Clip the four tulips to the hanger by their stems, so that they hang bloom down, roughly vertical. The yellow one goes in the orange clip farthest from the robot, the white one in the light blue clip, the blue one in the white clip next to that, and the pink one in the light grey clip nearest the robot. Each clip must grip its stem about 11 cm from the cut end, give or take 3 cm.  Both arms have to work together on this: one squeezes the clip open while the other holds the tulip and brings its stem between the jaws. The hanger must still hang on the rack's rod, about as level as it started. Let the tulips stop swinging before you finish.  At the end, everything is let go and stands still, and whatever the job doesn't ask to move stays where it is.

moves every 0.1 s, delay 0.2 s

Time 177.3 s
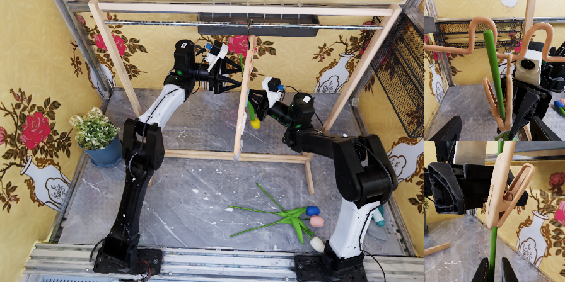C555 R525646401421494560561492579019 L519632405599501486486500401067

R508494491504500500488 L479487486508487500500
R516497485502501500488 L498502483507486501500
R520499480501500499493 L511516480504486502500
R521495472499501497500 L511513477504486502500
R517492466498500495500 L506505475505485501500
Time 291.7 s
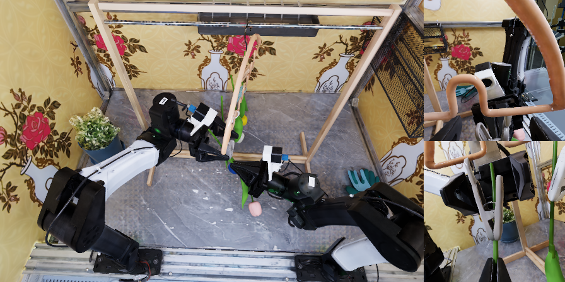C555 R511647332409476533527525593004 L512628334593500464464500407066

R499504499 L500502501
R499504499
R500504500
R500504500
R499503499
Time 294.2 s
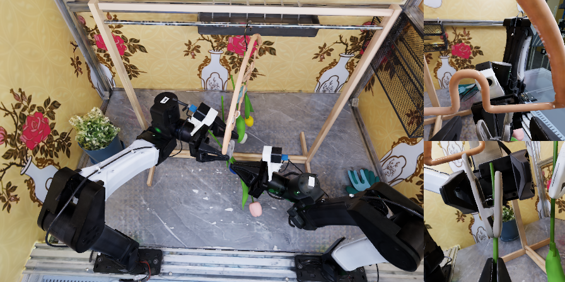C555 R511647332408477533527526593004 L512629335593500464464498407066

hold
hold
hold
hold
hold
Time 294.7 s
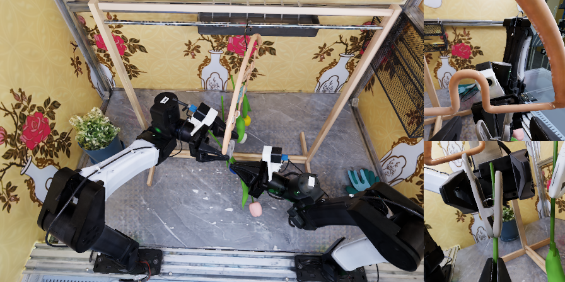C555 R511647332408477533527526593004 L512629335593500464464498407066

hold
hold
hold
hold
hold
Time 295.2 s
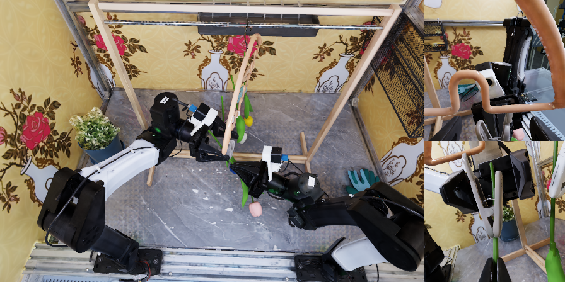C555 R511647332408477533527526593004 L512629335593500464464498407066

hold
hold
hold
hold
hold
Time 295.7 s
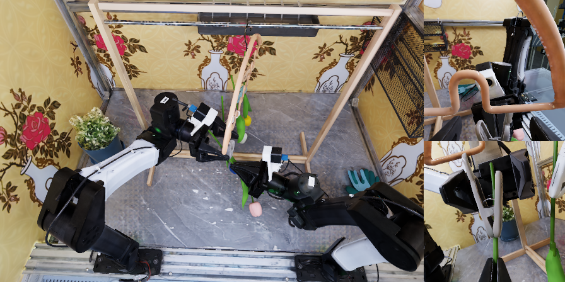C555 R511647332408477533527526593004 L512629335593500464464498407066

hold
hold
hold
hold
hold
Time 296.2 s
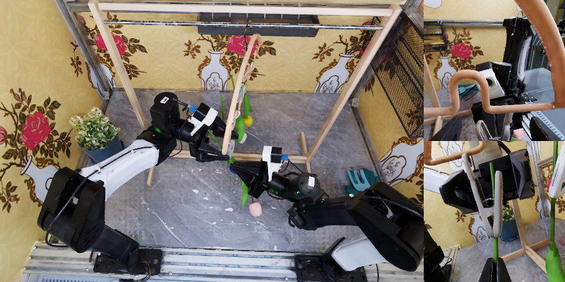C555 R511647332408477533527526593004 L512629335593500464464498407066

hold
hold
hold
hold
hold
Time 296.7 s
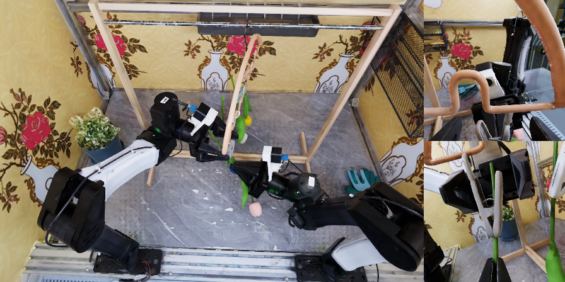C555 R511647332408477533527526593004 L512629335593500464464498407066

hold
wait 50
R500500500500500500514 L491499503500497500500
R500500500500500500510 L481498505500494500500
R500499500500500500530 L469497507500488500500
R501491500503501503522 L460497507500484500500
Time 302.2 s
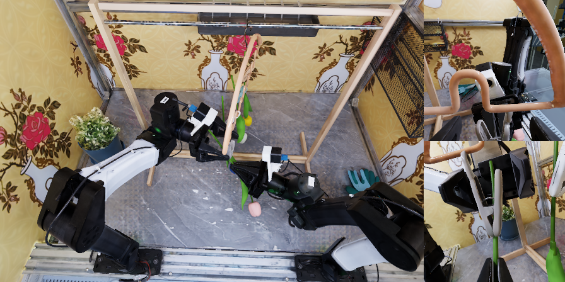C555 R511649332408479532527527593011 L511629335594500465465498406066

R510489497504501504512 L460497503500481500500
R518491495504501504500 L464498501500480500500
R530492491504500504500 L468502500499480500500
R534488489505500505500 L471503501498482500500
R528484489506499505500 L478504502498486500500
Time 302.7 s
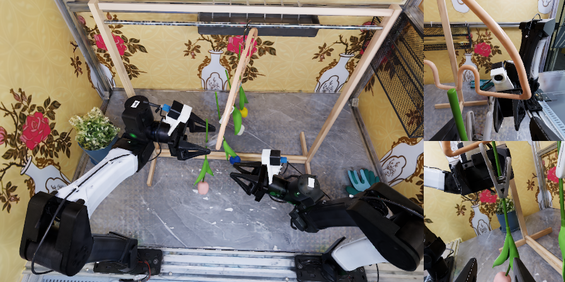C555 R513653331407483533527529592036 L497627339599500486486500401066

R522484488506498505500 L482504502497489500500
R519488490505498504500 L485505500497491500500
R519490491504499504500 L486506499497493500500
R516489491504499504500 L488505498497494500500
R511489493504498504500 L492504498497496500500
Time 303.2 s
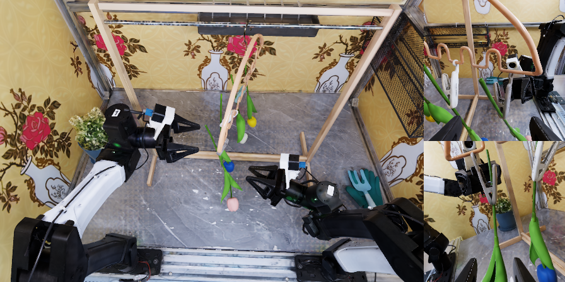C555 R524652328408482534528528592036 L489627340600500502502501400066

R509490494504498504500 L495504497497497500500
R510491495504499503500 L497504497497498500500
R511491495504499503500 L497505497497498500500
R511491495504500504500 L497505498498498500500
R510491495504499504500 L497505497
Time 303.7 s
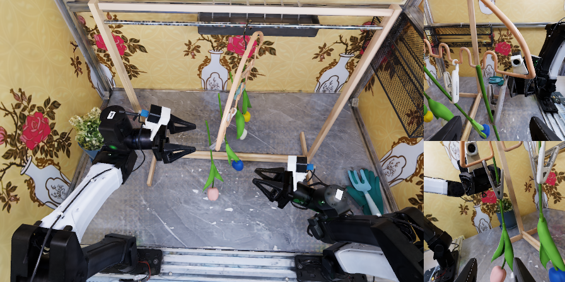C555 R528651326407481533527529592036 L487626340600500505505501400066

R507491495504499503500 L498503498
R505491497504499503500 L499501499
R503491498504500503500
R503492498504500503500
R503493499504500503500
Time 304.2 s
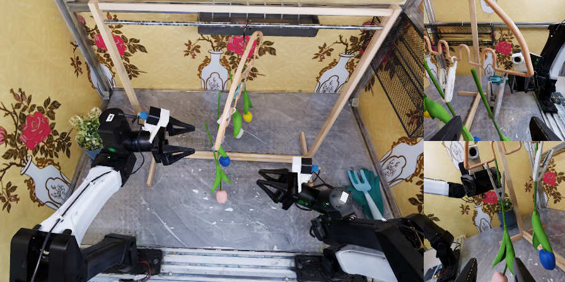C555 R530651325407481532526529592036 L487627340600500506506499400066

R502495499503500502500
R501498500
hold
hold
hold
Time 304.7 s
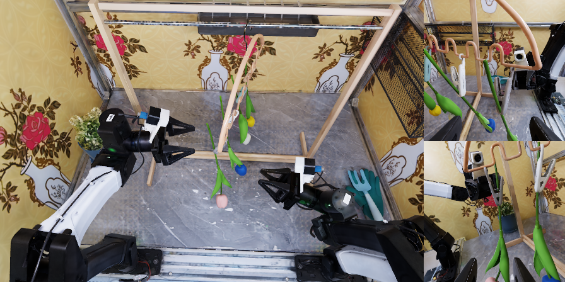C555 R531649324408478532526526593036 L487628340600500506506499400066

hold
hold
hold
hold
R500501501500500500500
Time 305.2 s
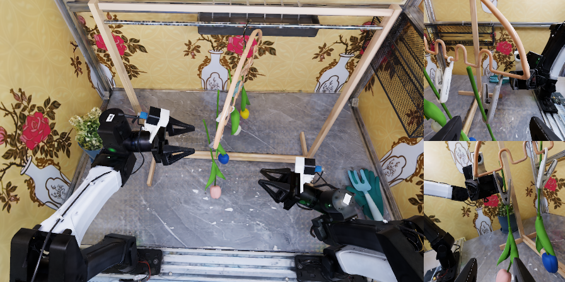C555 R531649324408478532526526593036 L487628340600500506506499400066

hold
hold
hold
hold
hold
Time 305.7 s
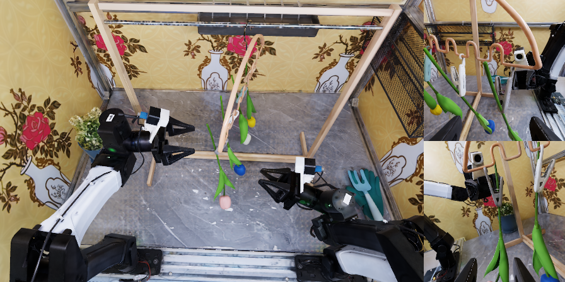C555 R531649324408478532526526593036 L487628340600500506506499400066

hold
hold
hold
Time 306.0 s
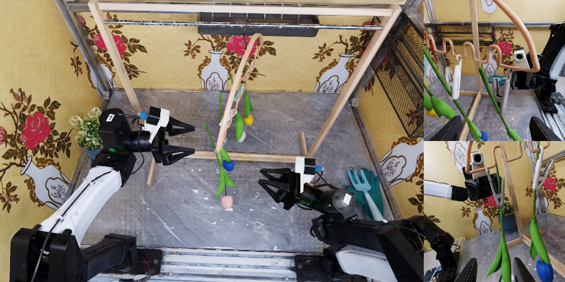C555 R531649324408478532526526593036 L487628340600500506506499400066

hold
hold
hold
hold
hold
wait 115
done
